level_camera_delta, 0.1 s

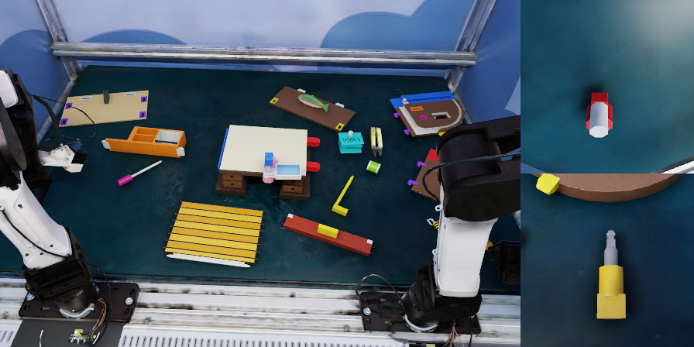R 456 627 376, 3 71 70, 100 -1 -4, 43. L -461 611 491, -19 97 -18, 70 0 -72, 37. Camera 686, 0 74 68, 100 0 0

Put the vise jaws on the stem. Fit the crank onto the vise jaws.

R500517517500499500495 L496524495500500500501
